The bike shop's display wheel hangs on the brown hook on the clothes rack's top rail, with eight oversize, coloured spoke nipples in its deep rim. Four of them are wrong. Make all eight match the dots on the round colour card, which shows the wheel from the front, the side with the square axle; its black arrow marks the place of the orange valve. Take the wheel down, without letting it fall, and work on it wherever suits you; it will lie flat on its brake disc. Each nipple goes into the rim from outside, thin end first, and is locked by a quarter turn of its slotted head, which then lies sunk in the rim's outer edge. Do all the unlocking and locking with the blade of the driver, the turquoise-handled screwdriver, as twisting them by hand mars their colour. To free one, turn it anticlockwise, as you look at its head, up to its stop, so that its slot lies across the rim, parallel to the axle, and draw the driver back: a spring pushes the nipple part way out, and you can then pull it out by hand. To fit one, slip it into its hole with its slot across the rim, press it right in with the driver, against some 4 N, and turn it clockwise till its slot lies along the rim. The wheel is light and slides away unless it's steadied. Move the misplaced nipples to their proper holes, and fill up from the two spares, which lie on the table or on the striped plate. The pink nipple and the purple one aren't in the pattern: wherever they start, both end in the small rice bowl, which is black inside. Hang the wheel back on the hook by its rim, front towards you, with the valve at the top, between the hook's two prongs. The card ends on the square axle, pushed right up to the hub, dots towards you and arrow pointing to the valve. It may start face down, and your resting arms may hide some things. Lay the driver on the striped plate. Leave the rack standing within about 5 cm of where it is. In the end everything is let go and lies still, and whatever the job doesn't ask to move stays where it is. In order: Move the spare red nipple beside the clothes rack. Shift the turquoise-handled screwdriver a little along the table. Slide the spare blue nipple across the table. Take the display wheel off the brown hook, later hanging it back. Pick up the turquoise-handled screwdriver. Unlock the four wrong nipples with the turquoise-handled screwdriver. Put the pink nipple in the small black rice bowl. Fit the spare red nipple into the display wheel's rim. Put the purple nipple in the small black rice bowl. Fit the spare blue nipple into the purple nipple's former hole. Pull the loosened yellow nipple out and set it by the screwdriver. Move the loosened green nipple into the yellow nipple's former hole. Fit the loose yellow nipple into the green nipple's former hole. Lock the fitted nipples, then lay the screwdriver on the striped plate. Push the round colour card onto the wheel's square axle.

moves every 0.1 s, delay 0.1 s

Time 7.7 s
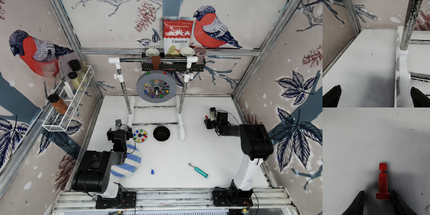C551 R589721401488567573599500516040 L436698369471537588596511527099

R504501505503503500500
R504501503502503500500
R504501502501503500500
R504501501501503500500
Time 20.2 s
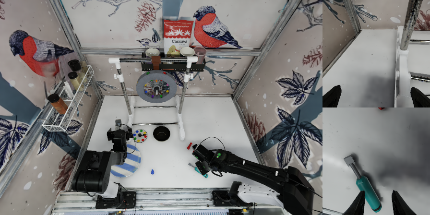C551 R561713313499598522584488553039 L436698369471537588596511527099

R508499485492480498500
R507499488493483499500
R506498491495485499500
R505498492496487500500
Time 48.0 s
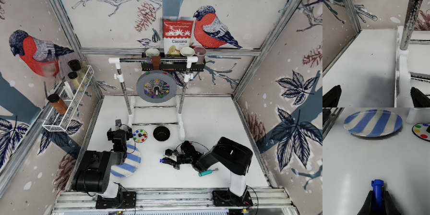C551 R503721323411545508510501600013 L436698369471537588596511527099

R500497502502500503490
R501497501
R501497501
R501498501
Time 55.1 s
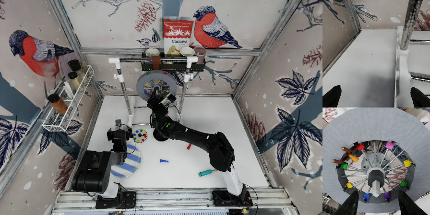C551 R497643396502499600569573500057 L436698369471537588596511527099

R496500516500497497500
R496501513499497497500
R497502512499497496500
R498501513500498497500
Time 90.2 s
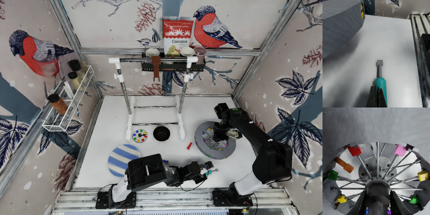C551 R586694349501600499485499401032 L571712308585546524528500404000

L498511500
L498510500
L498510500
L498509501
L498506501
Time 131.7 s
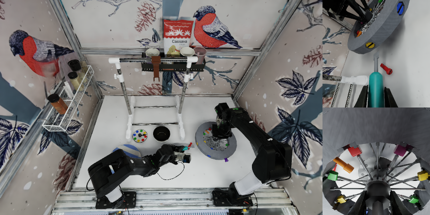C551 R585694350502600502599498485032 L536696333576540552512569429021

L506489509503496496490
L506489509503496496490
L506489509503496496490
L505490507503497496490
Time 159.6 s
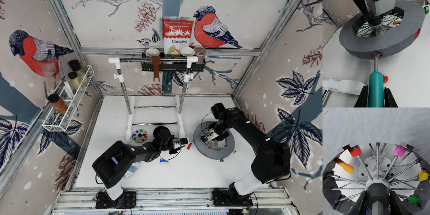C551 R581694347498600503449496586032 L537696341585546526516524404021

L501498496469502496490
L502498496469502496490
L502500496470502496490
L502500496470502496490
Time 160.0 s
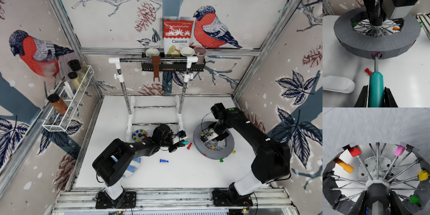C551 R581694347498600503449496586032 L537695341587548512516495401021

L502500496470502496490
L502500497469502496490
L501499497469502496490
L501499497469502496490
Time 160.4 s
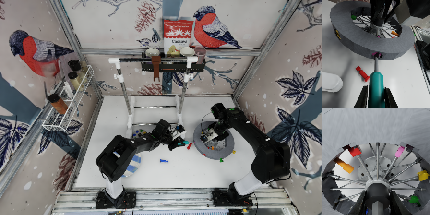C551 R581694347498600503449496586032 L537695342589546498515467407021

L501499496470502496490
L501499497470502496490
L501499497470502496490
L501498497470502496490
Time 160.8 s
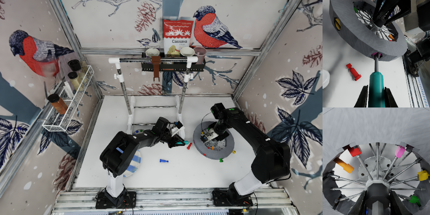C551 R581694347498600503449496586032 L537695342591539485512441420021

L500498497470502496490
L500498498470502496490
L499498498479502497490
L497498498488501498490
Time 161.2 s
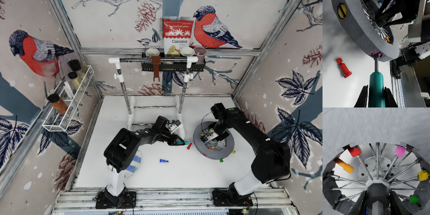C551 R581694347498600503449496586032 L537695342592530475510421439021

L491498498496501499490
L487499498500501499490
L488500497
L486500496502501500490
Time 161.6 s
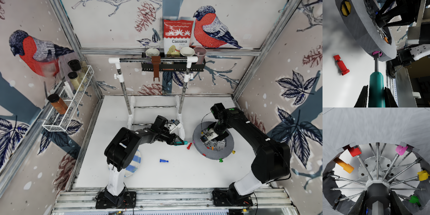C551 R580694347496600503449496586032 L535695342592528474508419442021

R503500501 L486500496503500501490
R503500501 L485499496503500501490
R503500501 L485499496504500501490
R503500501 L488499497503500501490
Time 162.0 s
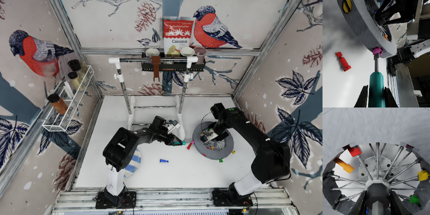C551 R580694347496600503449496586032 L532695341592529474508421440021

R503500501 L488499496
R503500501 L488499495503500501490
R503500501 L489499495
R503500501 L490499496
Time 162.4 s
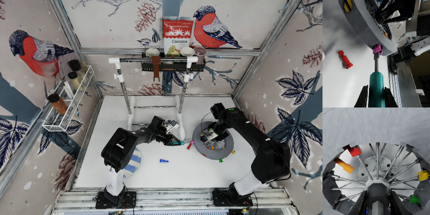C551 R580694347496600503449496586032 L530695341592530475508422437021

R503500501 L493499497
R503500501 L493500497
R503500501 L493499497
R503500501 L494499497
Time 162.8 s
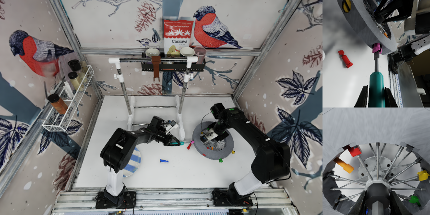C551 R580694347496600503449496586032 L530695341592530475508423437021

R502500501 L495499498
L497500499
L498501499
hold
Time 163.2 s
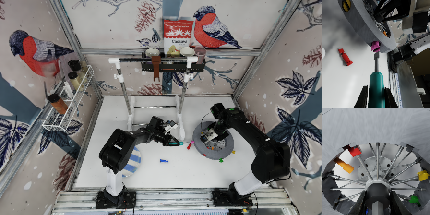C551 R581694347497600503448496586032 L528695340592531475509423437021

hold
hold
hold
L498502497503499501490
L495504492505498501490
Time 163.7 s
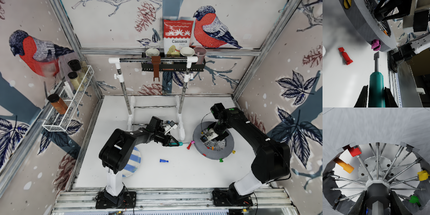C551 R581694347497600503448496586032 L528695340592531475509423437021

R505500501 L502509484513496503490
R509501501 L512512480521495504490
R512501502 L520513479526493504490
R513501502 L525512480528493504490
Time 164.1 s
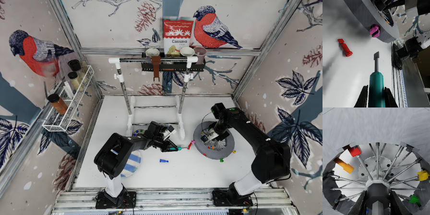C551 R583694348498600503449496586032 L528700330590539481515432428021

R509501501 L525511486530490503490
R504500500 L525510491531488503490
L525509491531487502490
L524507493531487502490
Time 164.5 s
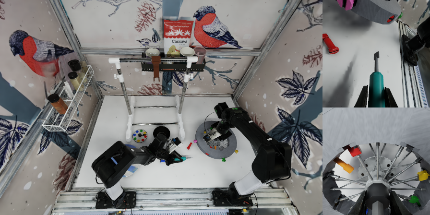C551 R585694348498600503449496586032 L534706318587549495521453414021

L524505493531486501490
L524503494532486501490
L518499503525488499490
L514502506522488499490
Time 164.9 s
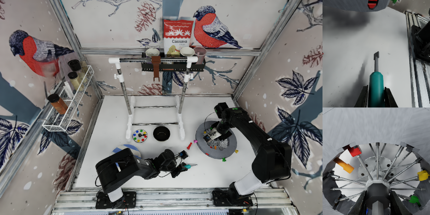C551 R585694348498600503448496586032 L541710309585552511525479406021

L511507506519488499490
L509509503515490500490
L508510501511493499490
L506508507508493498490
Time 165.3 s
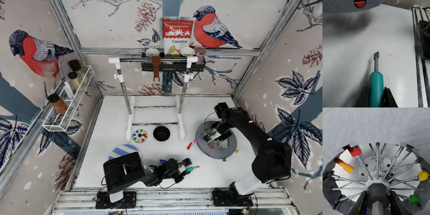C551 R585694348498600503448496585032 L543713307583551522531492405021

L505507509506494497490
L504508506505496498490
L504507504504497497490
L504507503503498497490
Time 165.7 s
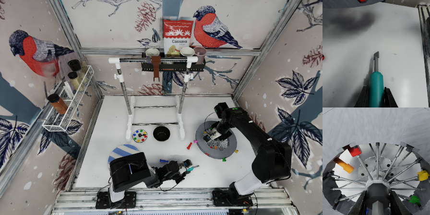C551 R585694348498600503448496585032 L544716309582550528534496406021

L503508502502498497490
L504508502502498498490
L504508502502498497490
L504505502502498498490
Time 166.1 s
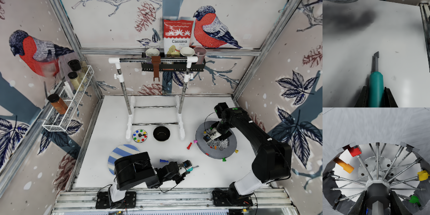C551 R585694348498600503448496585032 L543718310582550528535496406021

L504502502502498497490
L503501501502498498490
L503501501
L503502501
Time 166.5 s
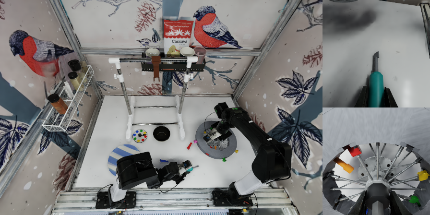C551 R585694348498600503448496585032 L544718310582549529535496406021

L503502501
L502502501
L502500501
hold
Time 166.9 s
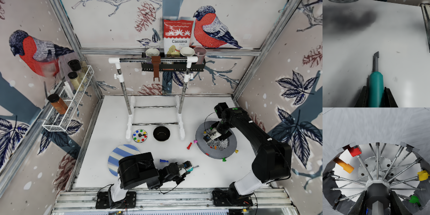C551 R585694348498600503448496585032 L544719310582548530536498407021

hold
hold
L501500500499500500520
L501500500499501500520
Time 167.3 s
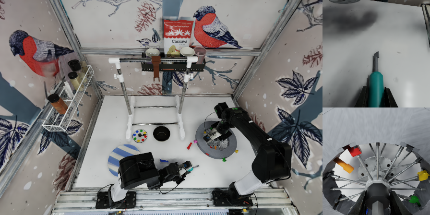C551 R585694348498600503448496585032 L544719310582548531536498407022

L501500500499501500517
hold
hold
hold
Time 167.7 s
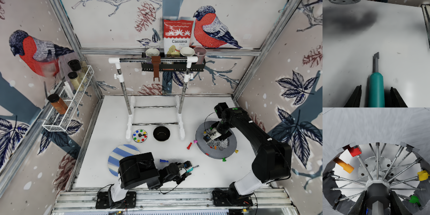C551 R585694348497600503448496585032 L545719310582548531536498407039

L500497499
L499492498
L499481500
L500467502
L501461516502504497500
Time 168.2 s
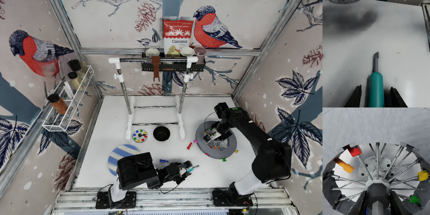C551 R585694348497600503448496585032 L545715310582548530536498407039

L501464529503506497500
L498476538503508499500
L499483535503511500500
L501483529503513499500
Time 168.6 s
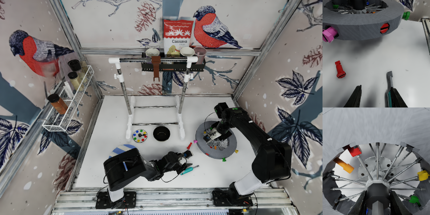C551 R585694348497600503448496585032 L545705323585543531535498406039

L503481527504514498500
L503484525504514498500
L503489522503513499500
L502496515502512500500
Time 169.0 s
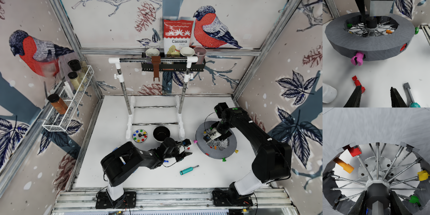C551 R585694348497600503448496585032 L546697336589537526527502404039

L502499510501510501500
L503499507500509501500
L503499507500507500500
L502499506500506500500
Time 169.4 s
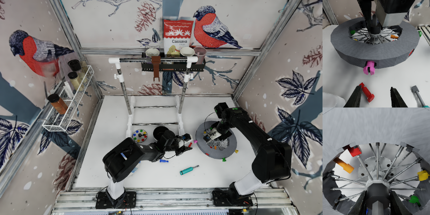C551 R585694348497600503448496585032 L547695340591536520520503402039

L501500505500505500500
L501500505500505501500
L501500504500504501500
L503501502500503501500
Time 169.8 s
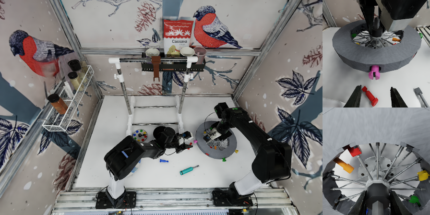C551 R585694348497600503448496585032 L548694343592535518518503402039

L505503500
L505504499
L503503499
L501502499
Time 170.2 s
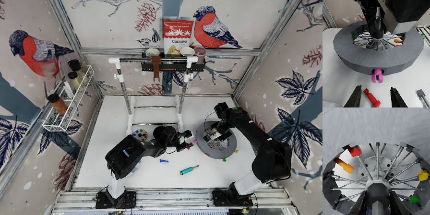C551 R585694348497600503448496585032 L549695344592535517517503402039

L500502499
L501502498
L501502498
L500502499
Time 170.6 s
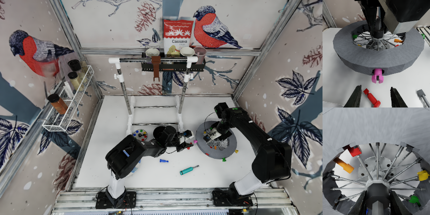C551 R585694348497600503448496585032 L549695344592536517517503402039

L500502499
L500501499
hold
hold
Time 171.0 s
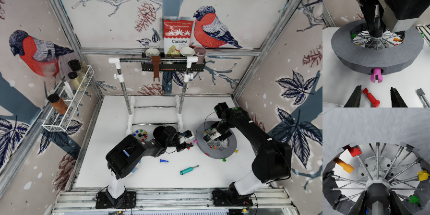C551 R585694348497600503448496585032 L549695343592536516516503401039

hold
L504500500
L507500500500501501500
L507501500
L507501500500500501492
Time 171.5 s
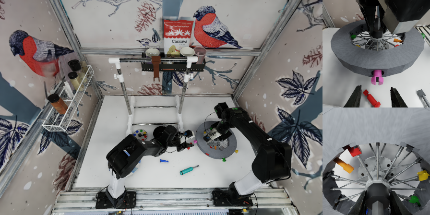C551 R585694348497600503448496585032 L550695344592536515515503401039

L507502499500500501492
L508502501500499501495
L507501502
L506501503
